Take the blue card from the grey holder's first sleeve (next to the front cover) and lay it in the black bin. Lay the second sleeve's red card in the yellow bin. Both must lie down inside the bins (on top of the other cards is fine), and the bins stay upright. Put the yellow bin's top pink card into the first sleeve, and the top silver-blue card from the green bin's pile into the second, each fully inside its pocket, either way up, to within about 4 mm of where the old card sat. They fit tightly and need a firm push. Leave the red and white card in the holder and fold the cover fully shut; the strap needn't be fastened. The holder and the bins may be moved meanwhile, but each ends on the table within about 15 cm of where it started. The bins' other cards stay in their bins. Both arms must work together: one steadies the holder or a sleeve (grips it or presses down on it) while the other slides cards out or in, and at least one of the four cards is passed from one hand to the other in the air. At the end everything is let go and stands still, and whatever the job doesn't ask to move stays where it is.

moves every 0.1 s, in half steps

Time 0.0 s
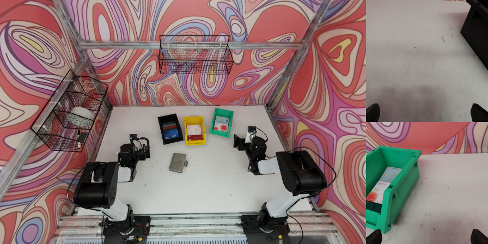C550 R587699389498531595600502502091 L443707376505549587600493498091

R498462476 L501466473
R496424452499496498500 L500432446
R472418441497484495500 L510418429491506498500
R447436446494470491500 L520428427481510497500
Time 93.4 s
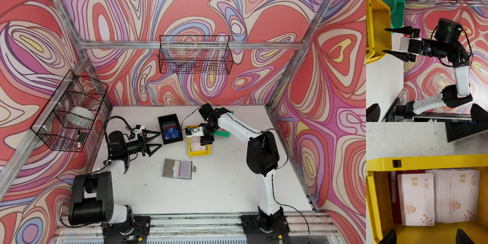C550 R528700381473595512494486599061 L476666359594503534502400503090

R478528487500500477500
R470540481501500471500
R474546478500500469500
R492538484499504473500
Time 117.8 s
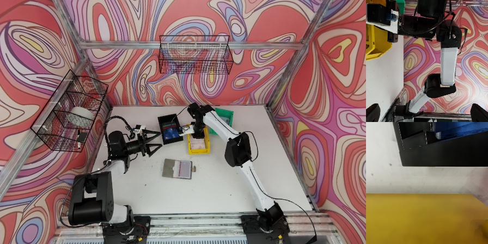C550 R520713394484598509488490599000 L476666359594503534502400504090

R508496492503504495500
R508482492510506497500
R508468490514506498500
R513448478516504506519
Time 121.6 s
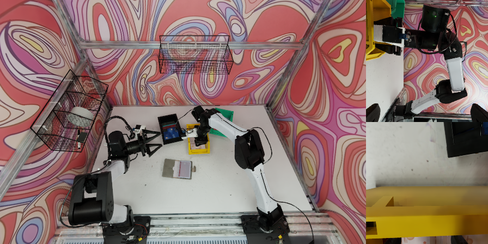C550 R522711384477597505492493599050 L476666359594503534502400504091

R501538496492504492495
R501534498494504491495
R503538497494504491495
R505534497494504493495
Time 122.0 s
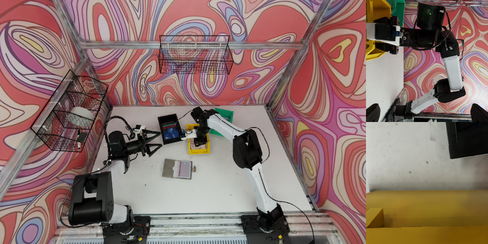C550 R522714385478597504493495600043 L476666359594503534502400504091

R503524505497502495495
R503522512497502495495
R504522515497502495495
R505522513496502493495
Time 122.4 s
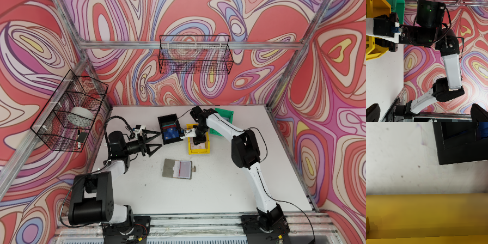C550 R520714387478597505493494600036 L476666359594503534502400504091

R507524504494502493495
R509524504494502493495
R512526505494502493495
R512526505494502493495
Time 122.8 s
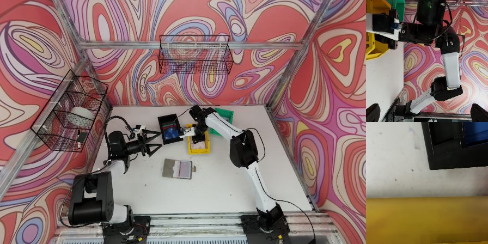C550 R519713389477597505493493600029 L476666359594503534502400504091

R513526503494502493495
R514526498494502493495
R516526498494502493495
R515526496494502491495
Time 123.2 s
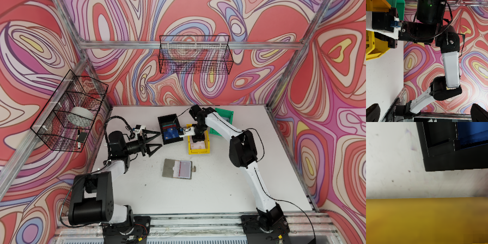C550 R519713389477597505493493600022 L476666359594503534502400504091

R515526496494500493495
R515526496494500493495
R515526494494500493495
R514524492494502493495
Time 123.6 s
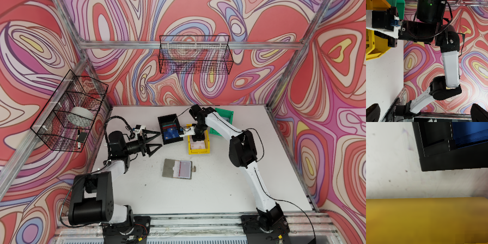C550 R519714390477597506492492599015 L476666359594503534502400504091

R513524493494502493495
R514524490492502494495
R514524490492502494495
R513524488492502492495
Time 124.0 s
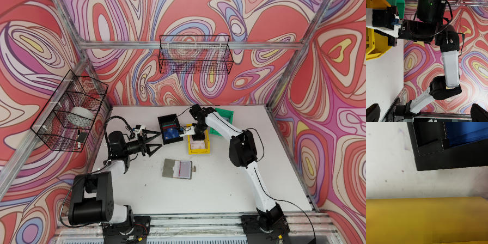C550 R519714391477597507493491599006 L476666359594503534502400504091

R513524486492502492495
R512524484492500492495
R512524482492500492500
R512522484492500492500
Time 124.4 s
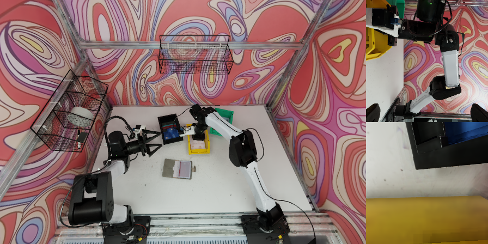C550 R519714391477597506493492599000 L476666359594503534502400504091

R511522485492500494500
R509522487492500494509
R506518492495500495500
R502508499
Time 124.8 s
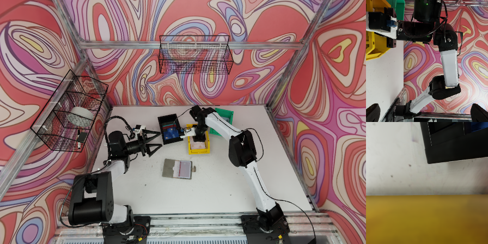C550 R520715389479598503493496600000 L476666359594503534502400504091

R501508502
R501508502
R501508502
R501498502502500499500
R500490500
R503474497506500500500
R507460494511500501500
R518440489514500505521
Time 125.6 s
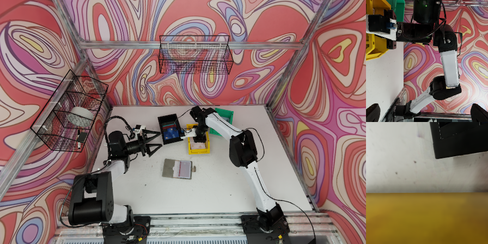C550 R522716387481598501493498600004 L476666359594503534502400504091

R522418490521500509521
R526396497525500516540
R526382504528498522540
R508386523531498525527
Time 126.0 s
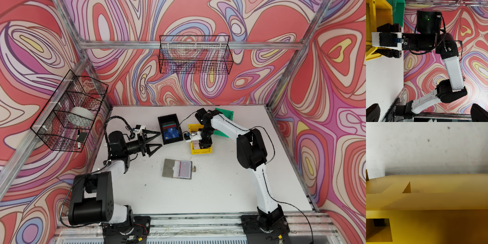C550 R530712381483598501493498600057 L476666359594503534502400504091

R492400531529498523508
R478420526524496521500
R472434520519496518500
R472436518519496518500
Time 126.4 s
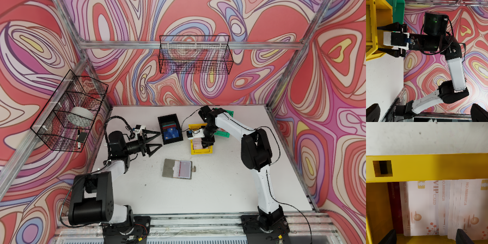C550 R532709383481598505494494600061 L476666359594503534502400504091

R471436516519496518500
R475436515517496516500
R480444509514498513500
R487464505508498508500
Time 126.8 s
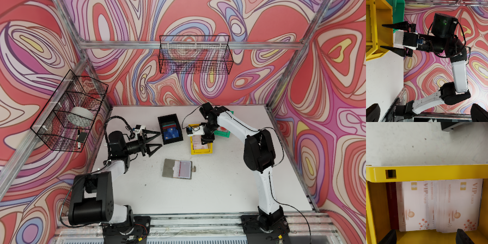C550 R529702384475596511494487599061 L476666359594503534502400504091

R491486504503500505500
R497500503
R499502502
R501504502
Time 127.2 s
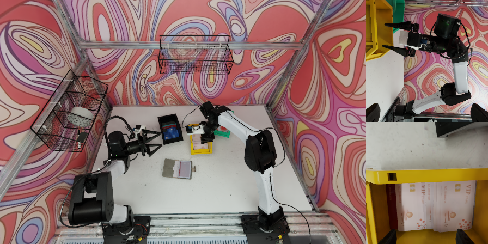C550 R529701385473595512494486599061 L476666359594503534502400504091

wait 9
R495524497497500495495
R490544494493498489495
R492546494493500489495
R492556492491500488495
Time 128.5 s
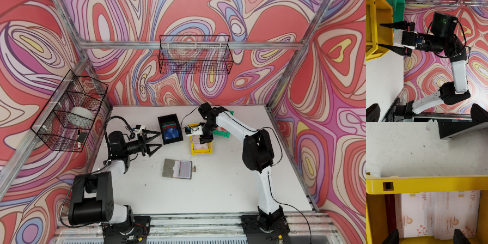C550 R527704384474596510492488599055 L476666359594503534502400504091

R496552493491500488495
R499548496491502490495
R501544498494502491495
R501538496494502491495
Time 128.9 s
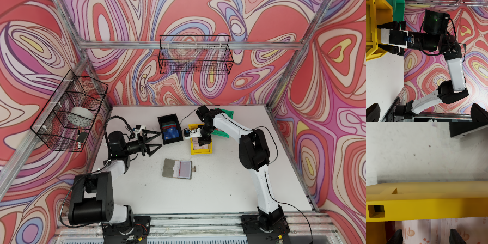C550 R526710384476597506492492599047 L476666359594503534502400504091

R501534496494502493495
R499536496494502493495
R499532496496500493495
R499530498497500495495
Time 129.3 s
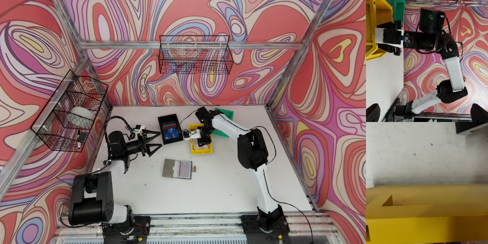C550 R526713384477597505492493599040 L476666359594503534502400504091

R499530498498500494495
R501528498498500494495
R503526495497500495495
R504526493496500493495
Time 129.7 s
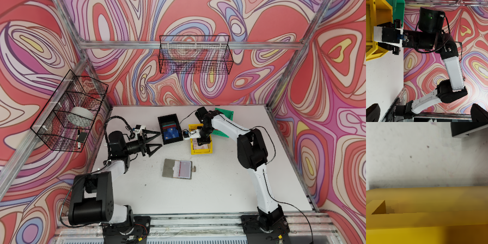C550 R526713385476597506492492599033 L476666359594503534502400504091

R506526490494500493495
R506526490494500493495
R506524490494500493495
R506522492497500495495
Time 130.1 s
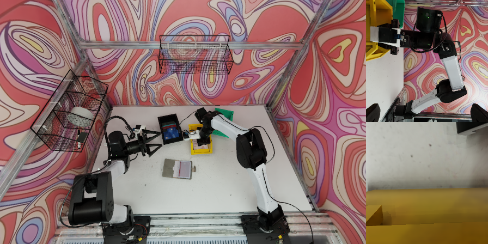C550 R526715384477597504492493599026 L476666359594503534502400504091

R504514493497500495495
R505508495499502496495
R505506495499502496495
R505506495497502497495
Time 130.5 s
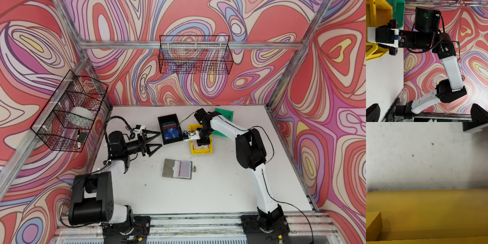C550 R526716384478597504492494599019 L476666359594503534502400504091

R503504497498500499495
R503504497498500499495
R503502497498500501495
R503502497498500501495
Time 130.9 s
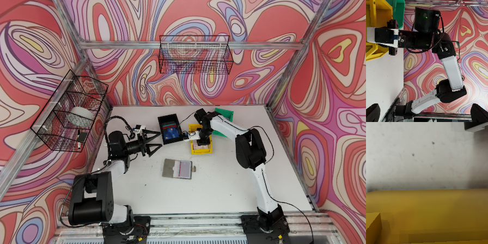C550 R526716384478598504492494599012 L476666359594503534502400504091

R503502497498500501495
R501502498500500500495
R502500499500500500495
R502500499500500500495
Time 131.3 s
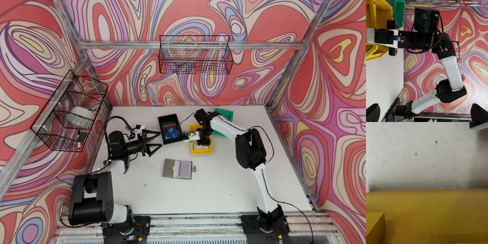C550 R526716383479598503492495600001 L476666359594503534502400504091

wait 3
R500500506
R499500511502500499509
R500500515
R498500517
R497500519
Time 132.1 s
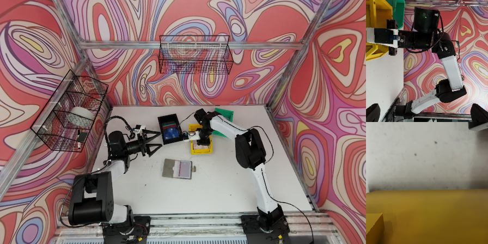C550 R526716384479598503492495600000 L476666359594503534502400504091

R495500522
R496500524
R498500523
R500500523
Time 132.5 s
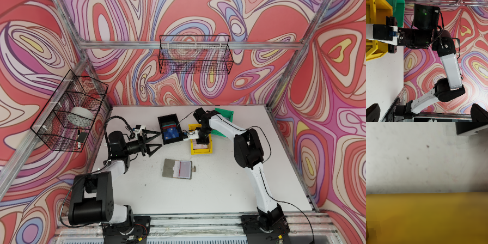C550 R525716385479598503492495600000 L476666359594503534502400504091

R500502525
R500500525
R502500524
R502502522
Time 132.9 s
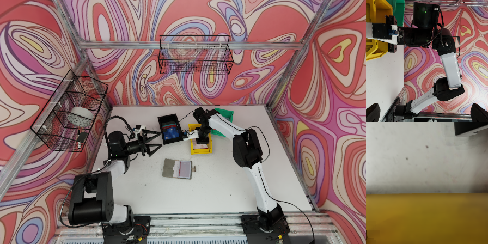C550 R525716385480598502492497600000 L476666359594503534502400504091

R502500522
R502500522
R502500522
R501500520
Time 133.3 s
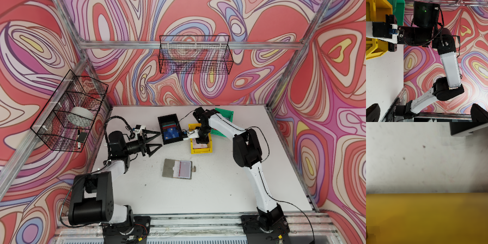C550 R525716386479598502491496600000 L476666359594503534502400504091

R502502516
R502502514
R501502512
R501502510
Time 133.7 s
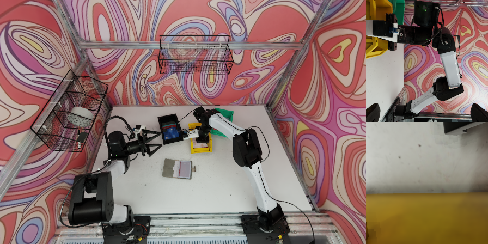C550 R525716387479598503491495600000 L476666359594503534502400504091

R500502508
R499502504
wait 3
R501500496
R501500489
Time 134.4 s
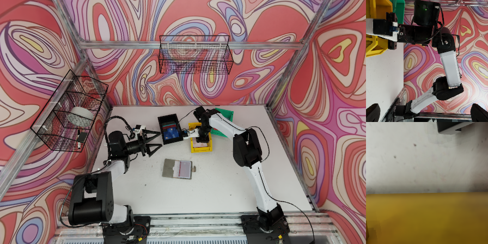C550 R525716388478598504492494599000 L476666359594503534502400504091

R502502483
R502502477
R503500470
R501500465
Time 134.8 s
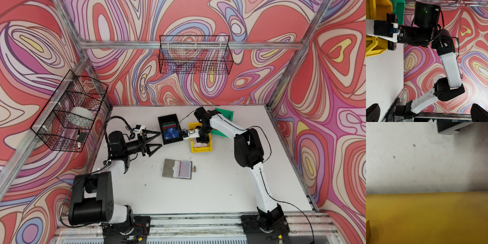C550 R525716388477597507492491599000 L476666359594503534502400504091

R502502458493500498500
R504502453491500496500
R505502449491500496500
R508502444488500495500
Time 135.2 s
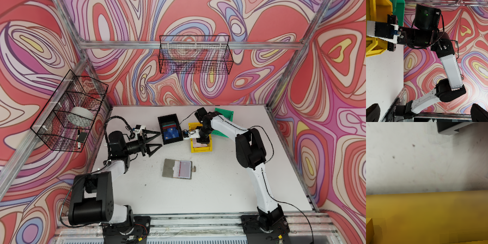C550 R525716388475596510492488599000 L476666359594503534502400504091

R511502446488500493500
R509502448485500491500
R509502448485500491500
R509502448483500492500
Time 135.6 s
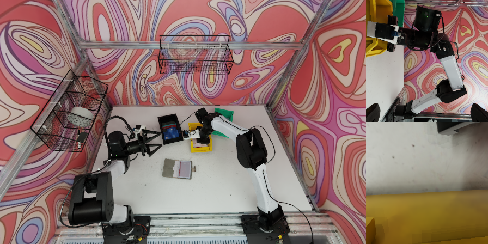C550 R525716388475596511493486599000 L476666359594503534502400504091

R511502446483500492500
R511502446483500490500
R511502446483500490500
R511502446483500490500
R509502446483500492500
R509500446481500492500
R509500446481500492500
R511500446483500490500
R509498448483500492500
R509498448483500492500
R509498448483500492500
R509498448483500492500
R509498448483500492500
R509498448483500492500
R509498448483500492500
R509498448483500492500
R508498444483500492500
R508498442483500492500
R506498443483500492500
R505498439481498492500
R505496439481498492500
R502496437481498492500
R502496437481498492500
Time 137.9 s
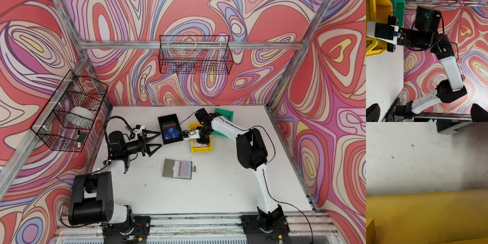C550 R525716388475596512493486599000 L476666359594503534502400504091

R503496439481498492500
R503496439482498494500
R503496439482498494500
R503496439482498494500
R503496439482498494500
R503496439481498492500
R503496439481498492500
R502494437482498494500
R502494437482498494500
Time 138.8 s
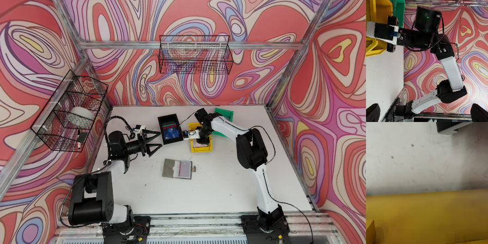C550 R525716388476596512493486599000 L476666359594503534502400504091

R500492436482498494500
R502492435482498494500
R501492440482498494500
R503490448482498494500
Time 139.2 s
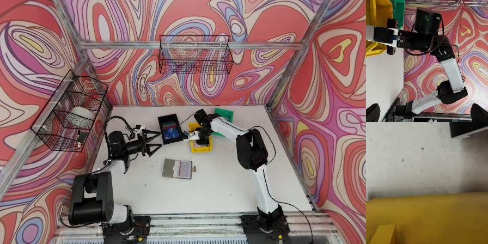C550 R525716386476597511493487599000 L476666359594503534502400504091

R504490451484500496500
R504488451484498496500
R504488451484498496500
R504488453484498496500
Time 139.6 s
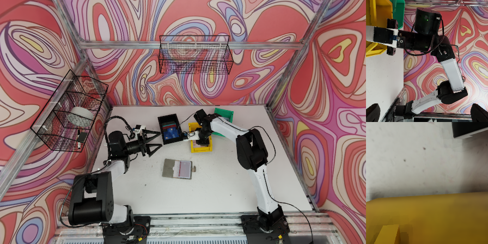C550 R525716385477597511493487599000 L476666359594503534502400504091

R504488453484498496500
R505488455486498495500
R505488455487498497500
R504488462487498497500
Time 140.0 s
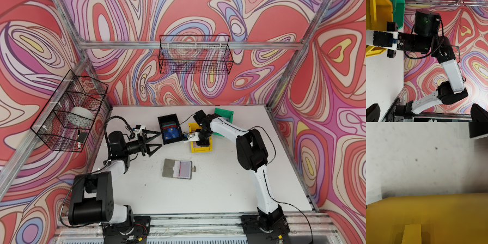C550 R525716382479597507492491599000 L476666359594503534502400504091

R503488472491500498500
R499488490
R498488499
R495490503
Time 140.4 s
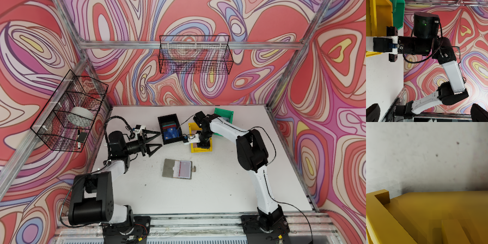C550 R526716379481598502492496600000 L476666359594503534502400504091

R492488508503500505500
R492488510505500505500
R492490510505500505500
R493490512505500505500
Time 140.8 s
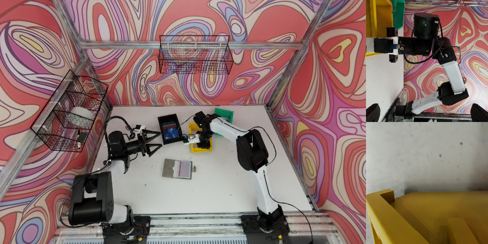C550 R526716378480598502492497600000 L476666359594503534502400504091

R495492512505500505500
R494494510
R496496509
R500500506
